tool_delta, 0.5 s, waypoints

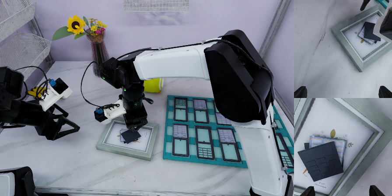R -62 489 414, -9 99 13, -32 -15 94, 63. L -250 434 369, 58 72 39, 65 -13 -75, 85. Camera 558, -2 68 73, 100 2 0

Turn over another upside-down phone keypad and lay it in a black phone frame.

R515485506517495477499 L501499500500500500501
